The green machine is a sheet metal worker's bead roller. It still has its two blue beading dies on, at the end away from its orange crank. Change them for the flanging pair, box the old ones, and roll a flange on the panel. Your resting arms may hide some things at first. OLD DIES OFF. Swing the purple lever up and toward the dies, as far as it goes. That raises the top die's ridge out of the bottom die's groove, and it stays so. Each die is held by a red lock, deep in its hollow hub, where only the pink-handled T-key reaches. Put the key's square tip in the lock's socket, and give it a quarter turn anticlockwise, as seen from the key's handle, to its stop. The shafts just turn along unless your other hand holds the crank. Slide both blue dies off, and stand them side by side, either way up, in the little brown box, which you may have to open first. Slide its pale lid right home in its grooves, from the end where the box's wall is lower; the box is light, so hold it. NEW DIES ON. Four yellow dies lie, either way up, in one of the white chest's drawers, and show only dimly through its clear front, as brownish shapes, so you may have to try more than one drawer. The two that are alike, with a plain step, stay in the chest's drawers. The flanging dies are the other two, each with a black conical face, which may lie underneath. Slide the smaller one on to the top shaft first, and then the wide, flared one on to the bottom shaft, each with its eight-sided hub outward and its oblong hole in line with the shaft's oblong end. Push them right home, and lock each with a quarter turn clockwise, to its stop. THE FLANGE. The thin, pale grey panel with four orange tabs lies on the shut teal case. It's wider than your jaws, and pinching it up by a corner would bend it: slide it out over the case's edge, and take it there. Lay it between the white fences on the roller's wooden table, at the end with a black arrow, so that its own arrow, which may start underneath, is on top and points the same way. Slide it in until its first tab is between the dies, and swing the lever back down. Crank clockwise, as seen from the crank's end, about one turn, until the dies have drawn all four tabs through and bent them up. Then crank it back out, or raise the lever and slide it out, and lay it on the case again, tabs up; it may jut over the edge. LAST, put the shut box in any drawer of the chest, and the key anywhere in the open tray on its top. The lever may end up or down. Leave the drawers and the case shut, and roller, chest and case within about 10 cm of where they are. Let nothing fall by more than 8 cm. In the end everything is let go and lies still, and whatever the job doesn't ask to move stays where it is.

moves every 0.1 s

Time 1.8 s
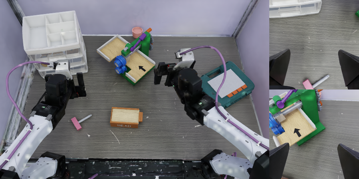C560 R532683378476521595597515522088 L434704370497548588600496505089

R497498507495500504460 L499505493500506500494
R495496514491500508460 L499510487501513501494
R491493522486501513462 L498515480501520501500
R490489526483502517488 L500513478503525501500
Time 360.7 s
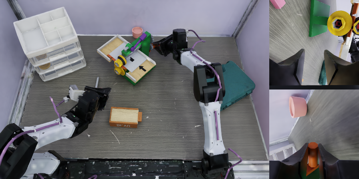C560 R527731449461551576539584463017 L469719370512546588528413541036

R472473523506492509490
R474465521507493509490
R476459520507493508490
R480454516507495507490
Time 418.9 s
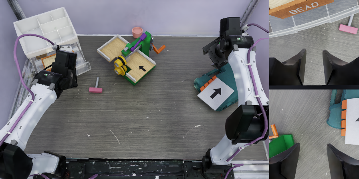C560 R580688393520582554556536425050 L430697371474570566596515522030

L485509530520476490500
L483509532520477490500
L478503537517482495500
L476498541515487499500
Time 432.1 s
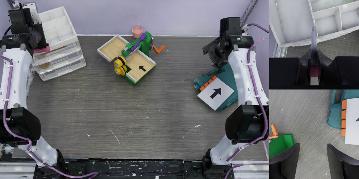C560 R580688393520582554556536425050 L405673404480561577597503522010

L472484526499485497492
L470489525499484497492
L469493522499484497492
L478495512499487497492
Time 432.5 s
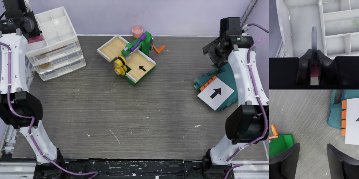C560 R580688393520582554556536425050 L395671414472562573594501535010

L481500509499488498492
L484504505499489498492
L484503508501490498492
L486501506501491499492
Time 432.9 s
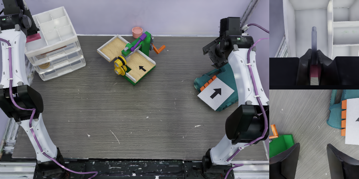C560 R580688393520582554556536425050 L391674417468564569591500542010

L491502502501493499492
L495500500502495500492
L498500500503496500492
L498501500503496501492
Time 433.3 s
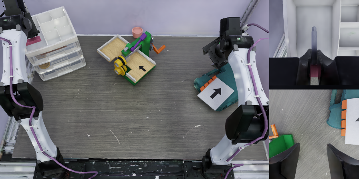C560 R580688393520582554556536425050 L389680418467568566590501544010

L498494500505496501492
L498487501507497502492
L498484501508497502492
L498480500509497502492
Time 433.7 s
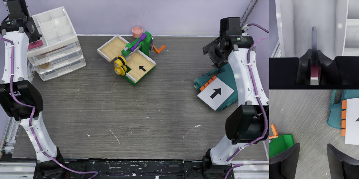C560 R580688393520582554556536425050 L389686418467569564590502544010

L498475500509497502492
L498472500509497502492
L498471500509497502492
L498472499508497502492
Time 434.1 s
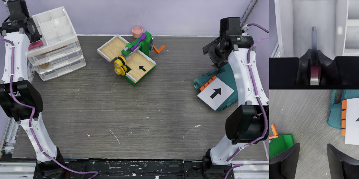C560 R580688393520582554556536425050 L389686418467568565590501544010

L498473499508497502492
L499476499507497501492
L499483500505498501492
L500493501
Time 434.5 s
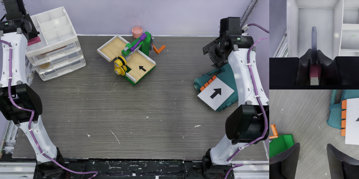C560 R580688393520582554556536425050 L388679417464563569588500547010

L501501502
L501503502
L501503502
L501503502
L501503502
